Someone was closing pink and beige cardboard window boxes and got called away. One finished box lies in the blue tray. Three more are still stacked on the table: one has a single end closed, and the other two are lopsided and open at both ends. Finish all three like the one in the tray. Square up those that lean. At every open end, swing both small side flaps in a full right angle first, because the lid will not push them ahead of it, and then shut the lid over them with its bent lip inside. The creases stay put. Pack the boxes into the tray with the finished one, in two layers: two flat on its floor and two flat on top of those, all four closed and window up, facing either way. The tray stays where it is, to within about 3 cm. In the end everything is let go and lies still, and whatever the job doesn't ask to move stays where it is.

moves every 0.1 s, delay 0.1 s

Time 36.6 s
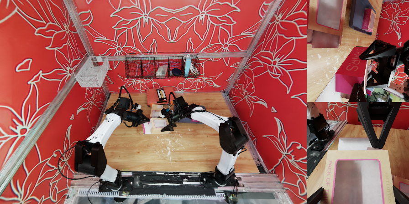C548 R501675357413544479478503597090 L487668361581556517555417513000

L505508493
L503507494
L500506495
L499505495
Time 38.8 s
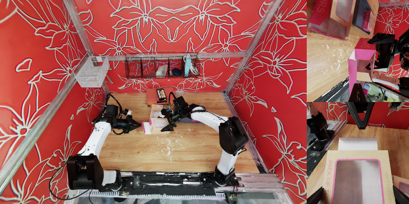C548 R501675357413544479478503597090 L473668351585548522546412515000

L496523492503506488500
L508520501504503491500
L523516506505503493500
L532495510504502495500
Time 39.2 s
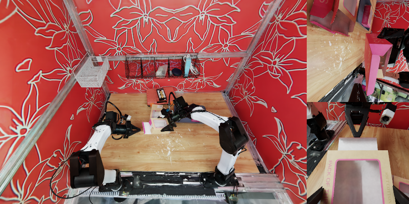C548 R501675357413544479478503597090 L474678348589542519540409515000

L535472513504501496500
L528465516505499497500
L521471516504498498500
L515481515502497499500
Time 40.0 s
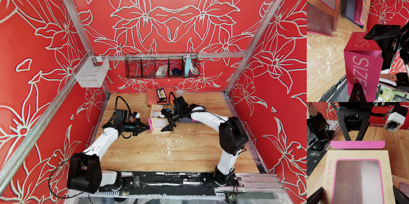C548 R501675357413544479478503597090 L487672351590539518538408512000

L510493511
L509494510
L506495510
L504496509
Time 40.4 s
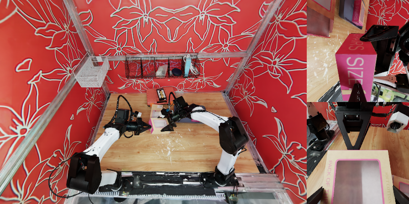C548 R502675357413544479478503597090 L490671351590539519538408512000

L503496508
L503497507
L503497507
L503497507
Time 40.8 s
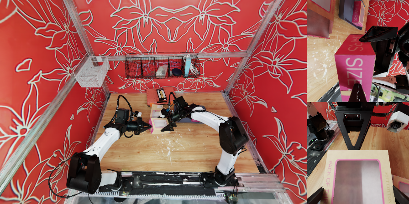C548 R502675357413544479478503598090 L490671352590539519537408512000

L503497506
L502497505
R499500498 L501497503
R499500498 L501497502
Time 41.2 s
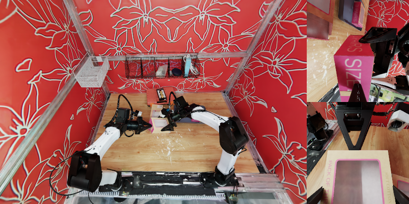C548 R502675358413544480479503598090 L490671353590539519537408512000

R499499498 L501498501
R499500498
R499500498
R499500498
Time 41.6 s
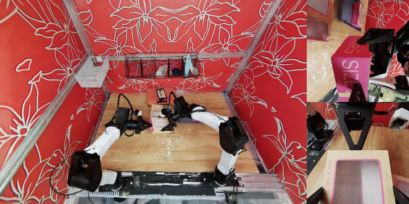C548 R502675358413544480479503598090 L491670354590539520537408511000

R499500498
R499500498
R499500498
R499500498
R499500498
R499500498
R499499498
R499500498
R499500498
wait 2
L491497498503498502527
L483494497507495505527
R512500503499509499500 L467488494514489511516
R527502510498519497500 L454484491519485515500
R551503521495536493500 L453505500521481519500
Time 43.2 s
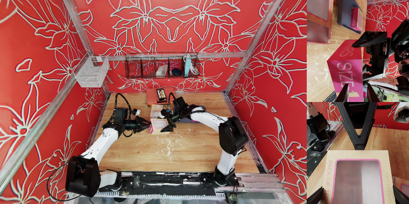C548 R502676355413543478478505597090 L487666353587540528541409504026

R566495534497548490500 L462532508518480521500
R572493547498556489500 L480558518515479522500
R573496553497560488500 L490562528518477523500
R569506560495562487500 L498552533524477523500
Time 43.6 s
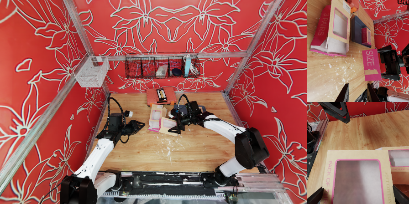C548 R519677359414550508516511598090 L479673354573547549557418496026

R568513565493563487500 L497543541529475521500
R564516573493564487500 L494539545531472520500
R563516577494565487500 L493535546532471519500
R559517582495566487500 L488512537527477513500
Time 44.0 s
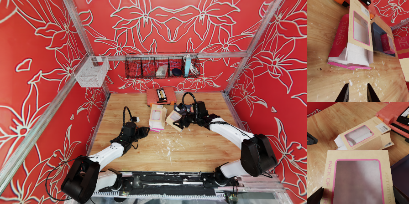C548 R533682373435563542563514576090 L484695360553552567575434491026

R557514585497567486500 L484490528522483507500
R557509585499568486500 L481475520518487502500
R556507580499567486500 L484482511511491501500
R550502554500552489500 L486493505506494502500
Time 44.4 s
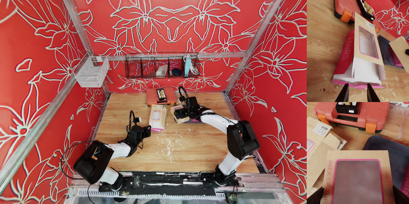C548 R543691400478575562597508524090 L484696368540540582580441489026

R544497528502536491500 L487498501503496503500
R538494506502523493500 L490501499502497503500
R530490505503516494500 L492502499
R525489506504512495500 L495502500
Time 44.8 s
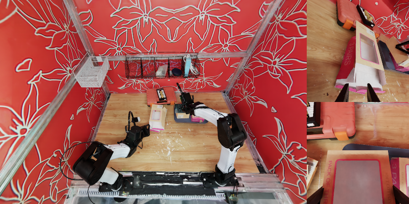C548 R548693405495578563600504503090 L482695368537539584582443490026

R522487508505511496500 L498502500
R520487508505509496500
R516488507505507497500
R512490505504504497500
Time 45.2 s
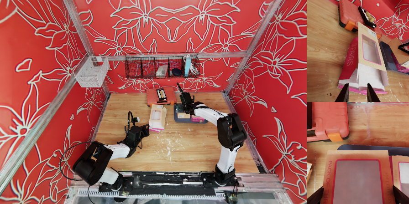C548 R551693405501577564600502497090 L481695369536539585582444491026

R508492503503503498500
R504493502
R500494501
R499494501
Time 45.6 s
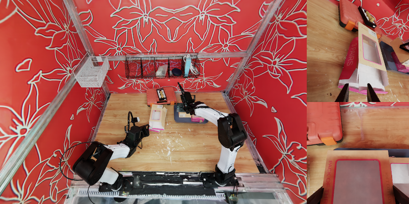C548 R554692406505576565600499494090 L481695369536539585582444491026

R498497501
R498499501
hold
hold
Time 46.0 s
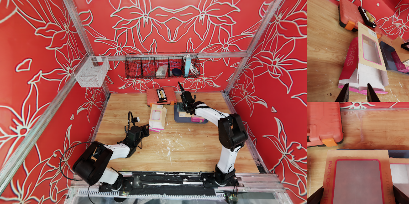C548 R554690406505575566600499493090 L481695369536539585582444491026

hold
R500510503500500501500 L506508506
R501521506499502501500 L512517512
R501530505 L517522521
R501538501497502500500 L519515527
R502544497495501499500 L518501531504498497500
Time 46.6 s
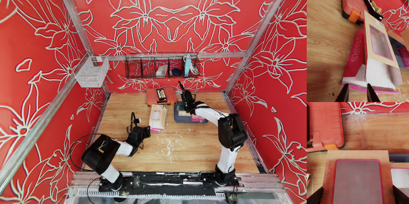C548 R553690409504572569600502492090 L483704371535544583584446493026

R502540495495501498500 L514493526506498496500
R502538496495500498500 L509492516504498497500
R502536497496500499500 L505494509503499498500
R502538496495500498500 L503495507
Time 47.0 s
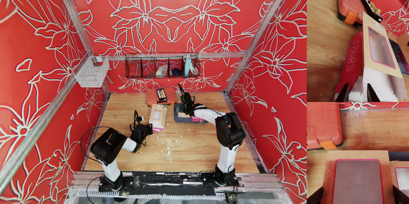C548 R553695409504572569600502492090 L486705376536541584583445492026

R503539494495500498500 L503495507
R503537494495500498500 L503496506
R503532494495500498500 L503497506
R503530495495500498500 L502498505
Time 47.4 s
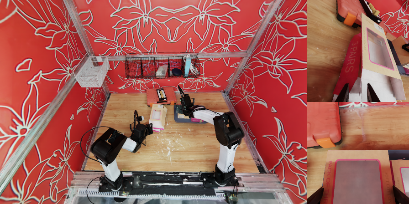C548 R553699409504572569600502492090 L486704377536540584583445491026

R503531494495500498500 L501499503
R503534493494500498500
R504535492493500497500
R503532492493500497500
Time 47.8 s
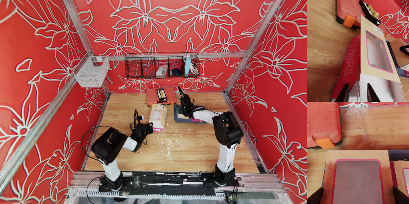C548 R553701410504571570600502492090 L487703378535539585583445491026

R503529492494500498500
R504527492494500498500
R504527492494500498500
R504527492494500498500
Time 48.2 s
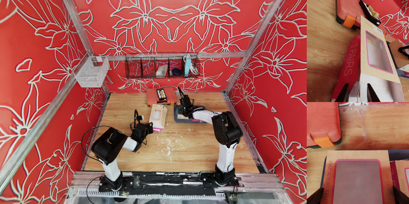C548 R553702410504572570600502492090 L487703378535539585583444491026

R503524493494500498500
R502515495496500499500
R501505498
hold
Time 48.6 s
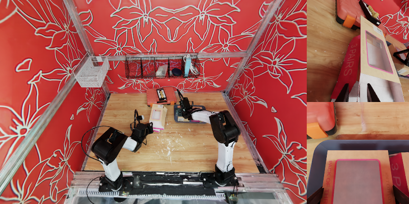C548 R554708408506575566600500492090 L487703378535539585583444491026

hold
hold
R499498499
R499498499
R499499500
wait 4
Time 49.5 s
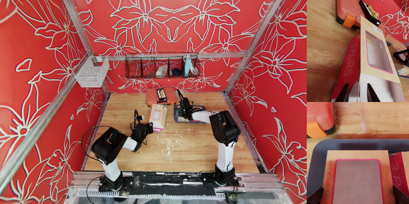C548 R554709408505575566600500492090 L487703378535539585583444491026

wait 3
L503501504500501500500
L506502509500503500500
L507503510499503500500
L506505508
R500499500500500500514 L503504503499502500495
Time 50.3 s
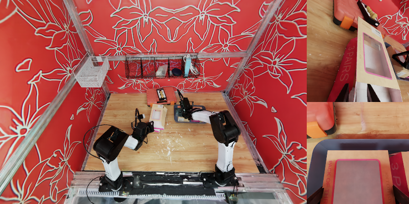C548 R554709408505575566600500492090 L489703381536538585582444490026

L501505501499502501495
L500505499499502501494
R499498501 L500504499499502501494
R499497501 L500503499499502501494
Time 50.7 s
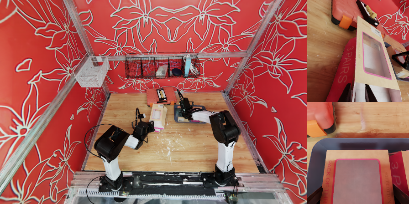C548 R554709407506576565600500492093 L489703381537539585582444490019

R499497501 L499503499499501501494
R500497501 L499503500499501501494
R500497501 L498503500500501501495
R500497501 L498503500500500501495
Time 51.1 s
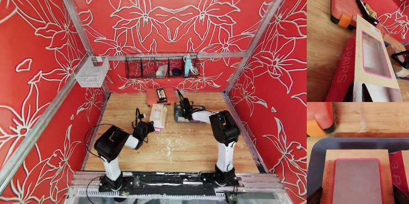C548 R554709407506576565600500492093 L490704381538539584582444489010

R499498501 L499501500500500500495
R499498501 L500499500500500500495
R500498501
R500498501
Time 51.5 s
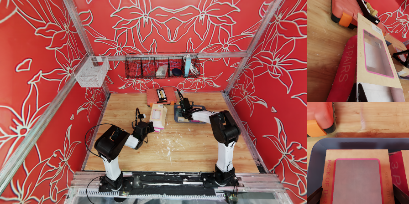C548 R554709407506576565600500492093 L489704381538540584582444489001

R500498501
R500498501
R500494498 L500497500502500499507
R499491495 L499495500504500497500
R499487491 L499490499505500496500
R500487487 L499485499506500496500
R500488480 L499481498505500497500
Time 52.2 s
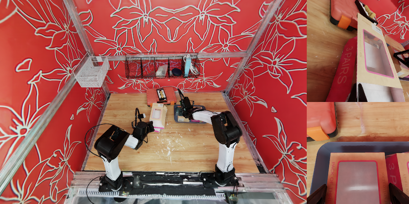C548 R554703407505574568600502491093 L489703381539537584581443488001

R500490475497500498500 L499475498504500497500
R500486465497500497500 L500465497505503498500
R502481459497501497500 L500460496504507500500
R505482450494490495500 L501465488507517505500
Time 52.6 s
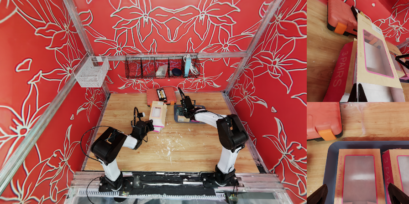C548 R553697401503573568600503493093 L489696381540533585580442485001

R508485446492479493500 L503470480509527509500
R510494442488468491500 L507480469511535512500
R507500441486461490500 L510490459511540514500
R507503440485457489500 L513499452512542515500
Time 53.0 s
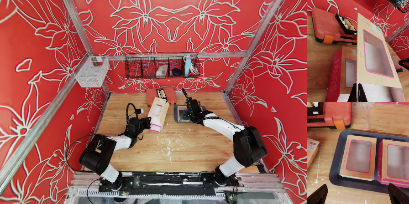C548 R554687387493574566599500510093 L488686378555528578578450463001

R505506437485455489500 L515502449512544515500
R503506434485453489500 L514502447513544514500
R503507432484452490500 L513502446513544514500
R503506431483452490500 L511502446513544513500
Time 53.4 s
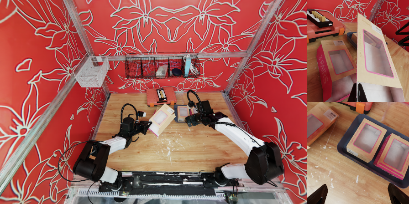C548 R558681372477580555588494546093 L490685367577531556564467430001

R503505430483451491500 L510501447514545513500
R502499430484451492500 L509499449514545512500
R502494431485451494500 L508500448514544511500
R500497446488464496500 L506507447512542511500
